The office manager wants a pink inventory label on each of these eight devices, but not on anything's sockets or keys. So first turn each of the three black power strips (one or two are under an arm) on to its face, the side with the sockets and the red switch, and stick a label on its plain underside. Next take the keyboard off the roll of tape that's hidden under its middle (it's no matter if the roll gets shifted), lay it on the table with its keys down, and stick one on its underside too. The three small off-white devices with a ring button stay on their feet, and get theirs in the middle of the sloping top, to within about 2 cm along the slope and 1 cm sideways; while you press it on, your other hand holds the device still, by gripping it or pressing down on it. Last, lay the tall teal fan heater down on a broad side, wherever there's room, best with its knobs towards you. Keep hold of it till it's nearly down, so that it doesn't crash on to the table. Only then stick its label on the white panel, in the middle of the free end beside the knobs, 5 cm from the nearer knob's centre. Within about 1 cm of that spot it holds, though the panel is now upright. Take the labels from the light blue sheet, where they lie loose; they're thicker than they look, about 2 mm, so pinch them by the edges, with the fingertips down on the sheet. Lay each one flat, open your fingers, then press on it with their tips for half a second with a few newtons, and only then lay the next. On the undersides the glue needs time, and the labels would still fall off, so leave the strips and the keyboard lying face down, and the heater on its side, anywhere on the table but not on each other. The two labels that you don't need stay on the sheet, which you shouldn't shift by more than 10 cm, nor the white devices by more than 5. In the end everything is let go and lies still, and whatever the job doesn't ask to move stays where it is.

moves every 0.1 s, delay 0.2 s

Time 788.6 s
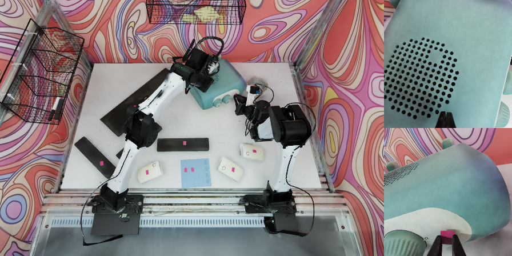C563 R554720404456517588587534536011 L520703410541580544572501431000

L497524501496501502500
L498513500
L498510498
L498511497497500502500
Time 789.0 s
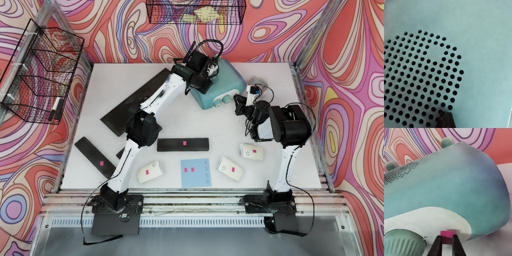C563 R554720404456517588587535536011 L520708411541581541571500430000

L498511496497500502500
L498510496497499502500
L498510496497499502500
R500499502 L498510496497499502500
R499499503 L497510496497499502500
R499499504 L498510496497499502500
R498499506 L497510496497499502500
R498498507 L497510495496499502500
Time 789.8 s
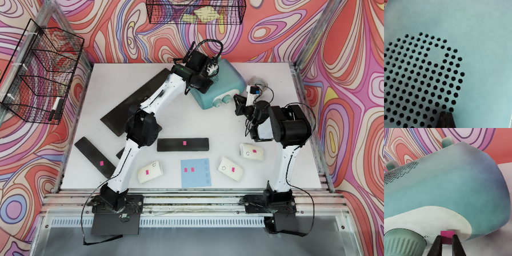C563 R554720404456517588587535536011 L520708411541581542571500430000

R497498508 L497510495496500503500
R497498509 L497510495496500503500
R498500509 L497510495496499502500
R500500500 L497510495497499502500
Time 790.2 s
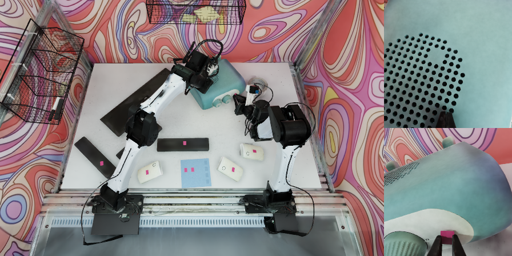C563 R553720405456517588587535536011 L520708412541581542571500430000

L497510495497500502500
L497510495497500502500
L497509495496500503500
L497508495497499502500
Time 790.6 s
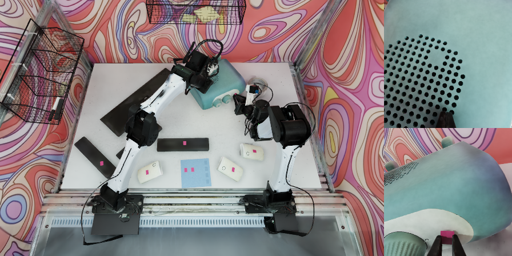C563 R553720405457518588587535536011 L520708412542580542571500430000

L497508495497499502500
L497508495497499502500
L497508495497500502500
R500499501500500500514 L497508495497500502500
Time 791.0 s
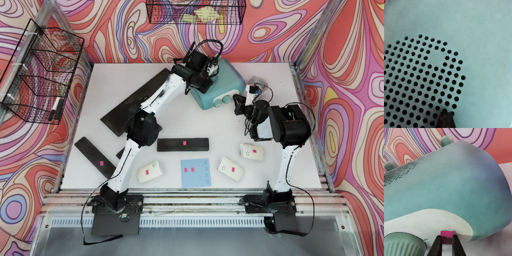C563 R553720404457518588587535536011 L520709412542581542571500430000

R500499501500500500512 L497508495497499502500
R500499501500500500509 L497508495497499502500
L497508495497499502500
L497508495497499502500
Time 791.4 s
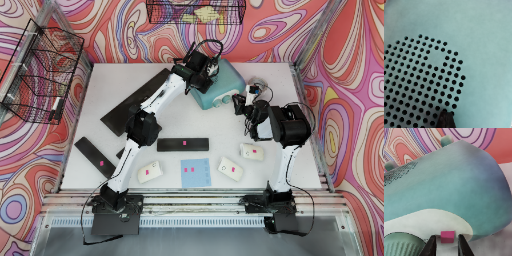C563 R553720404457518588587535536022 L520709412542581542571500430000

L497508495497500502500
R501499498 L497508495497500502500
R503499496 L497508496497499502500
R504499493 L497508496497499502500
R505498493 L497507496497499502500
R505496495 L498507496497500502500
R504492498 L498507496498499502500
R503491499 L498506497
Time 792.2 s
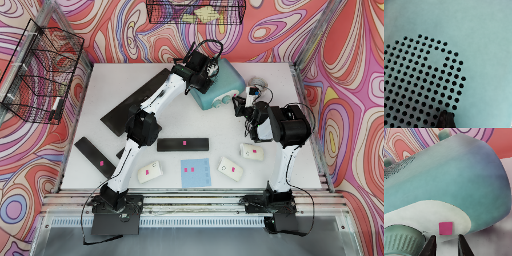C563 R553722403457520588587535535022 L520709411541581541571500430000

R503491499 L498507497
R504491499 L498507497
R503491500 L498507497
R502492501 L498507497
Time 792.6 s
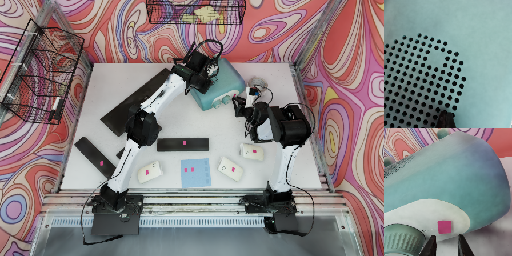C563 R553722402457520588587535535022 L520709411541581541571500430000

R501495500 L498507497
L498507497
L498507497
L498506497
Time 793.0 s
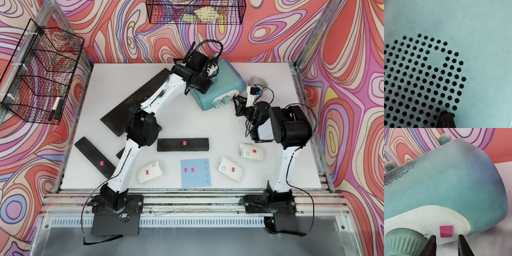C563 R554720403457518588587535535022 L520709411541581541571500430000

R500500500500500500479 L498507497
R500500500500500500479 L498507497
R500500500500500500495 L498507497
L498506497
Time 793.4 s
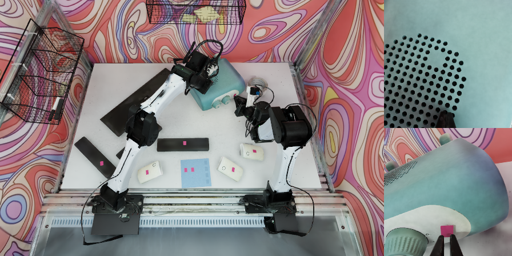C563 R554720402456518588587535536003 L520709411541581541571500430000

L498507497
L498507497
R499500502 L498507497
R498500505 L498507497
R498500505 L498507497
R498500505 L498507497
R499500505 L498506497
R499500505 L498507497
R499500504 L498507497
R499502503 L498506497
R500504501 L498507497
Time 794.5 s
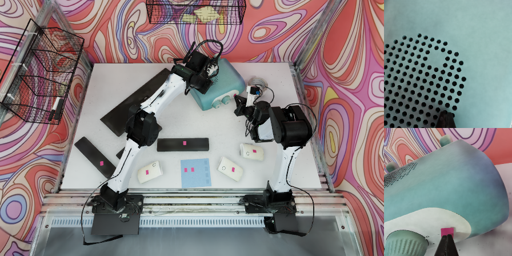C563 R553719403456517588587534536000 L520709411541581541571500430000

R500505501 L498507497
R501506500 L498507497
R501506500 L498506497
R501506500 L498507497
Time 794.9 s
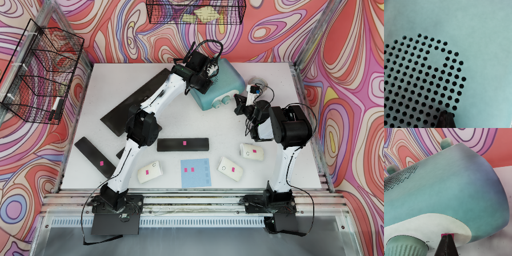C563 R553718404456516588587534536000 L520709411541581541571500430000

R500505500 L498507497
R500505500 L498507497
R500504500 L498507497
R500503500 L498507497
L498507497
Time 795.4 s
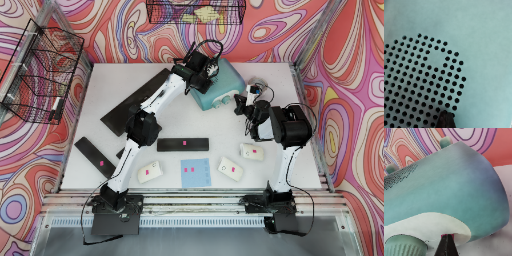C563 R553719404456517588587535536000 L520709411541581541571500430000

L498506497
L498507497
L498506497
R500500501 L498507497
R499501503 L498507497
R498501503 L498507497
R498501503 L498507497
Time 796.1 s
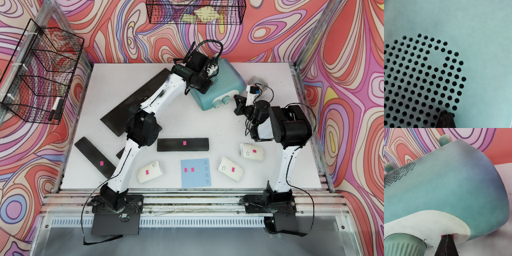C563 R553719404456518588587535536000 L520709411541581541571500430000

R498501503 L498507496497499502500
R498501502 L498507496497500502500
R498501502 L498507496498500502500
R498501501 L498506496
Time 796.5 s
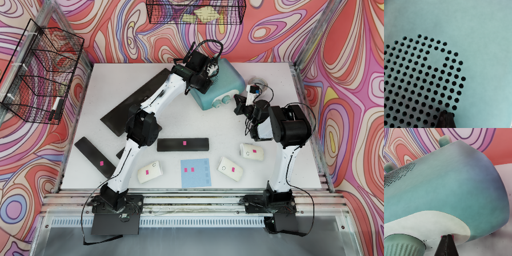C563 R554720404457517588587535536000 L520709411541581542571500430000

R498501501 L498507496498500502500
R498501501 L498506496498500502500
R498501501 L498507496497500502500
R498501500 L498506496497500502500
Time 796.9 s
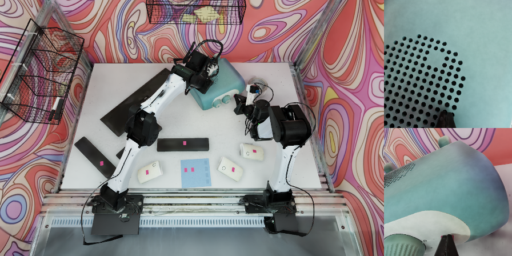C563 R554720405457517589587535536000 L520709412541581542571500430000

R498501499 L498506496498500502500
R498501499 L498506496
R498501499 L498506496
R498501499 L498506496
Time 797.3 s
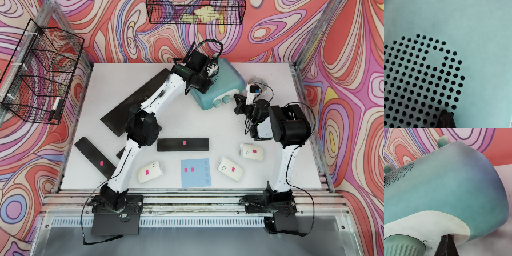C563 R554720405457517589587534535000 L520709412541581542571500430000

R498501499 L498506496
R498501500 L498506496
R500500500 L498506496
L498506496
L498506496
L498506496
L498506496
L498506496
L498506496
L498506496
L498506496
L498506496
L498506496
L498506496
R501500498 L495492492499500501500
R502500497 L492478488500500500500
R502500496 L490470486
R504500493 L491471488
R506499490 L494471493
R508499487500501500540 L497471496503500498500
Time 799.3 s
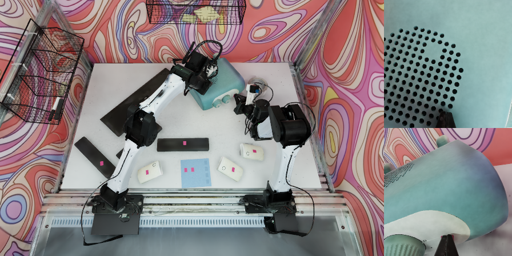C563 R554720405457517589587535536000 L519709409540583540571499430000

R509496486501500500540 L498471497504500497500
R509488487503500500540 L498470498504500497500
R510482488505501500531 L498470498504500497500
R511478488506501500523 L496466495505500497500
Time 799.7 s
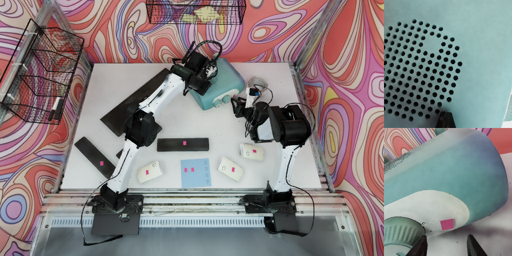C563 R554724402456522587587536534044 L518709408539584538571499430000

R508475488507500500508 L494460493506500496500
R507475489507499500500 L485455490506498496500
R508476488507499500500 L479453491507497496500
R508479491507500500500 L480459496507496496500
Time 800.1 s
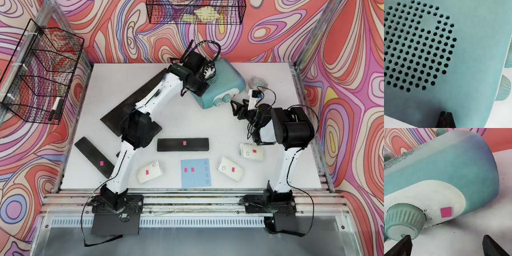C563 R556723399457522587587537533070 L514706403537586536571498430000

R509480490506500500500 L476461500507494496540
R508480491506500499500 L471464502506493496540
R508478490507500499500 L469468501505492497540
R508478490507501499500 L465468501505491498531
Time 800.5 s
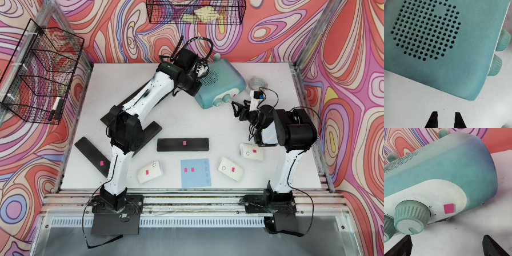C563 R557721396456522587586537534070 L506698399536586536574498432027

R508481490506501499500 L464468499505490498523
R509481490506500499500 L463470497505489498508
R510479490506500499500 L461471495505488498500
R509480489506500499500 L461472495505488499500
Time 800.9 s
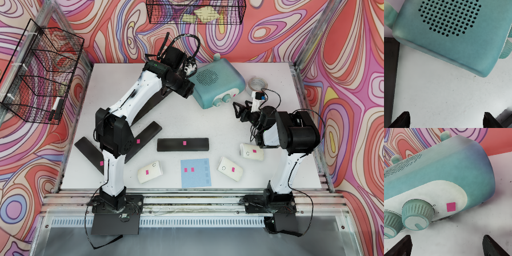C563 R558719394456521587586537534070 L494694396532587537578497438069

R507481489505500499500 L464474495505488499500
R506484491505500499500 L475478500505491498500
R506485492505500499500 L479481500505492498500
R507486492505501499500 L482483501505493499500
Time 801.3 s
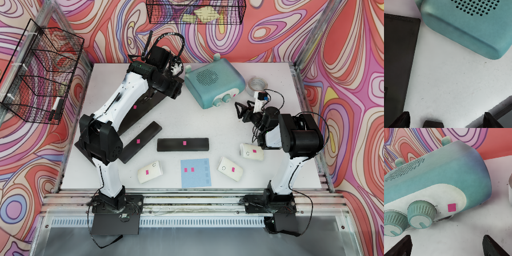C563 R559716392456520588586537535070 L481689391528588539584497446069

R507485492504501499500 L483484500505493499500
R506484493505500499500 L485482501506494499500
R506484494505500499500 L487482503506494498500
R506487494505500498500 L489483504506495498500
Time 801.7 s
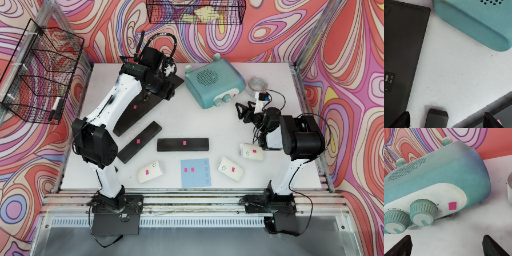C563 R560715391456520588586537534070 L475688389525589538587497450069

R505488493504501498500 L491484505506495498500
R505488493505501498500 L492485505506495498500
R505487494505501499500 L492485505506495499500
R505487495505501499500 L492484505506495499500
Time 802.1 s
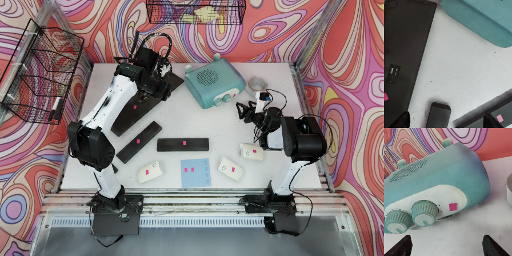C563 R560714390456520587586537535070 L471687387523589538588497453069

R505487495505501499500 L494484507507496499500
R505487495505501499500 L496485508507496498500
R505488495505501499500 L498486509507497498500
R504489497505500499500 L499486509507497498500
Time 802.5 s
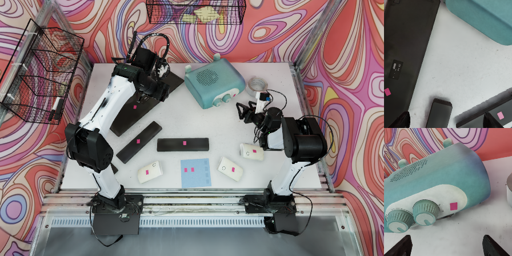C563 R560714390456520587586537535070 L469687386522590538589497455069

R503491500504500499500 L499486510507497498500
R501493500503500499500 L499486510507497498500
R500495500 L500486510507498498500
R499497500 L501489508506499498500
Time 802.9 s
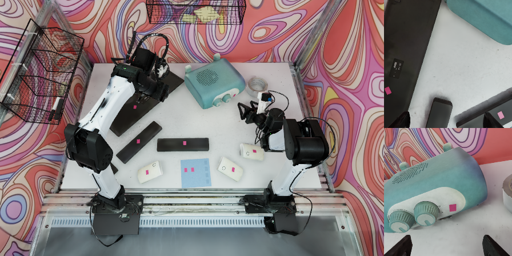C563 R562712389457519588587536535070 L469687386522589539590497455069

L501493506504499499500
L501497504
L500499502
hold
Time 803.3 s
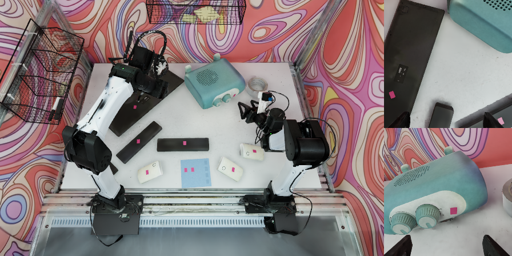C563 R562711389457517589587535535070 L469684388523587544590498457069

hold
hold
R501492504502500502460 L511503507501501499460
R501482508503500503460 L522505515503502498460
R501471512505500505460 L533508523505503497460
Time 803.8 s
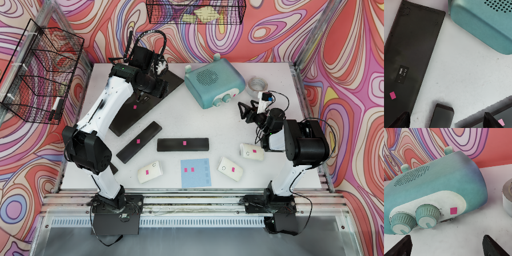C563 R562711389457517589587535535061 L469683388523587545590498457060

R500461515507499507469 L541513528506504497470
R501460516506499507480 L543516528505504497480
R501464514504499508500 L542514530506504497500
R501467514503499508500 L542511531507503496500
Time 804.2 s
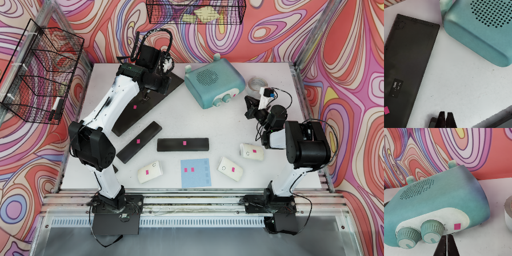C563 R562703392456510589586534538001 L477685394526584548589498455001

R500468513503499508500 L542511531508503496500
R498485515500499506500 L543512530507503496500
R496501515498499505500 L543513530507503496500
R495514516496499504500 L542513529507503497500
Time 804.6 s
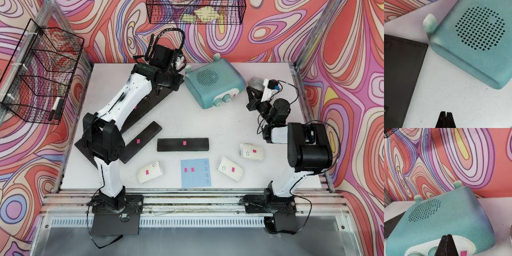C563 R562692396455501589584536541000 L488688402531579552588498452000

R495530514494500502500 L542513529507503497500
R493536511494500500500 L543514529507504497500
R492535508495500499500 L543514528507504496500
R492534506496500498500 L542517527507504497500
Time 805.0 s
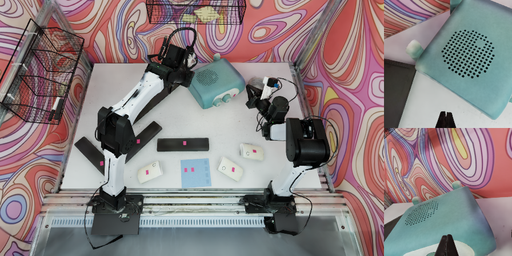C563 R562696399455503589583539540000 L500690410535574557586498449000

R493535505497500497500 L543517527506504497500
R493535505497500497500 L542517526506504497500
R492538505497500497500 L541523524506504497500
R491538505497500496500 L538529520505503498500
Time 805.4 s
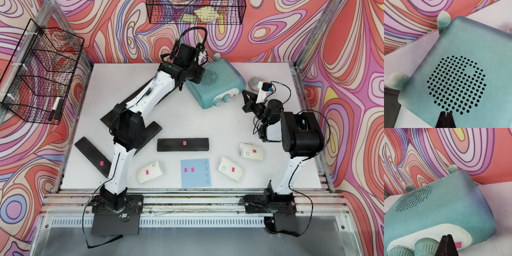C563 R560707400454508589583540539000 L512692419540568561584499446000

R492530505498500497500 L530528515503503499500
R491523509499501497500 L522530510
R491517512500501497500 L514531505501501499500
R492513512 L510525503
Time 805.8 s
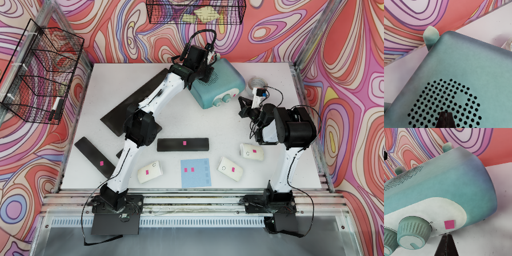C563 R557718400454514588584540538000 L522698424543564563583499444000

R495511509 L508526501
R497509508 L508518501
R496508508 L508518501
R495508509 L508519500
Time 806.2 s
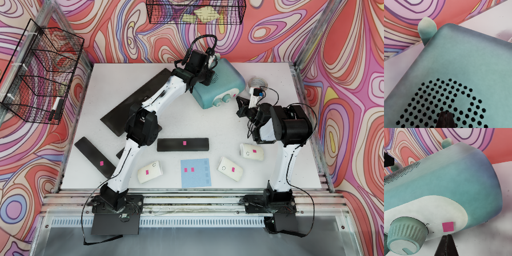C563 R556720402454514588584538538000 L523704425544564563583499444000

R494509508 L507521498
R495510506 L507516498
R496512504 L507514498
R497513503497500500500 L507514498
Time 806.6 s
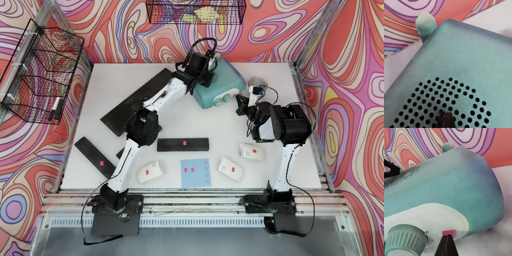C563 R555719404454513588584537538000 L523707426544563564583499444000

R497512503497500500500 L507516498
R497512503 L506517497
R497509502 L506516497
R498506501 L505516496
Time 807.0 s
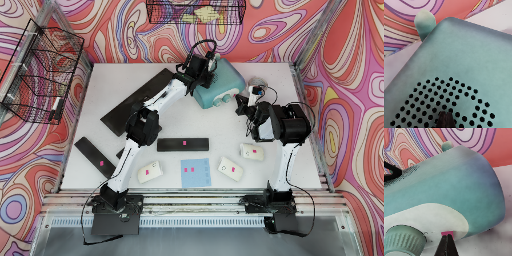C563 R555720404454513588584537538000 L523709426544562565583499444000

R500503500 L505516494498502502500
R501502500 L504516494498502502500
R501502500 L504516494498502502500
R500502500 L504516493497502502500
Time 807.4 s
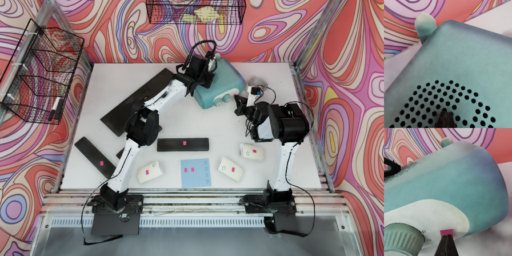C563 R554722405454514588585538538000 L524709427545561565583499444000

L503516493497501503500
L503516492496501503500
L502515492496501503500
L501515493496501503500
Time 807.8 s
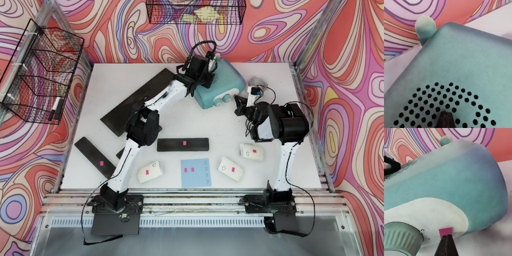C563 R554722405454515588585538537000 L524709427545560567583500444000

L501515493496502502500
L501515493496502502500
R500500501 L501515493495502502500
R499500503 L500515493495502503500
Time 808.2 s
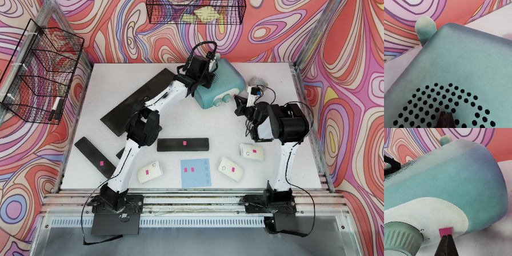C563 R554722405454515588585538537000 L524709427545559567583500445000

R498500504 L501515493495502503500
R498500504 L501514494495501503500
R497501503 L501513494496501502500
R497501504 L500514495496501502500
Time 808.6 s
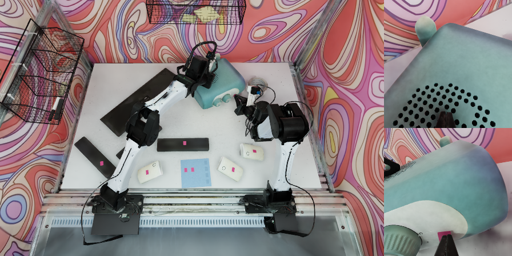C563 R554722406454515588585538538000 L524709427545559567583500445000

R500500500 L500513496496501502500
L500513496496501502500
L500513496496501502500
R501500498 L500513496497501502500
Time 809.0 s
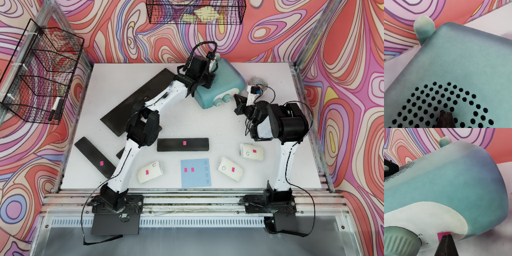C563 R554722406455515588585538538000 L524709427544560567583500444000

R501500497 L501513497497501501500
R502499496 L500513497497501501500
R502499496 L500513497497501502500
R503499495 L500513497497501501500
R503499495 L500513497497501501500
R503497495 L500513497497501501500
R502495496 L500513497497501501500
R502493497 L500513497497501501500
